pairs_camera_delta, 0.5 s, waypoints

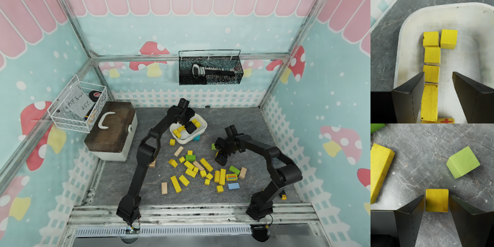R 214 186 947, -32 43 84, 52 -66 54, 33. L 17 -3 1034, 33 22 92, 59 71 -38, 36. Camera 887, 1 -62 -78

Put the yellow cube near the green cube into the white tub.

R: position x=-4 y=-20 z=-15 rotation rx=-0.1 ry=+0.7 rz=+0.5 grip=-15 | L: position x=-7 y=+103 z=-103 rotation rx=-5.2 ry=-8.8 rz=-10.1 grip=+1
